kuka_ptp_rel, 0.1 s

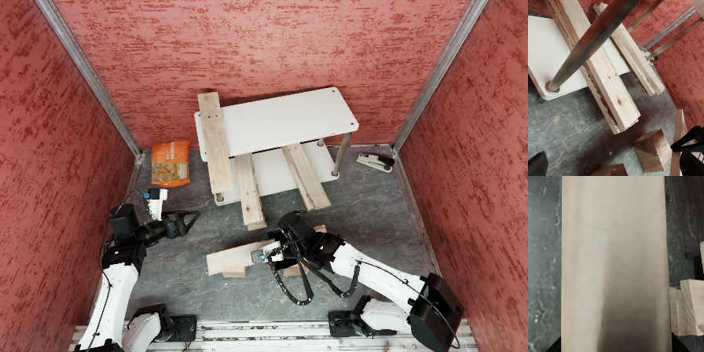R joints 48 73 47 -24 -16 -54, 195 -21 154, 22 64 -74, 89 18 41, 63. L joints 9 57 37 -15 53 -16, 286 213 231, 61 -72 -33, -39 -64 67, 93. Camera -99 -18 1005, 56 0 -83, -3 -100 -2

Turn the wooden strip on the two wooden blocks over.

R: PTP_REL {A1 -0.39, A2 -1.63, A3 -2.26, A4 3.43, A5 -0.73, A6 -2.51}
R: GRIP(47.1)
L: PTP_REL {A1 -1.22, A2 -0.37, A3 -0.79, A4 1.20, A5 0.92, A6 -3.56}
L: GRIP(93.1)
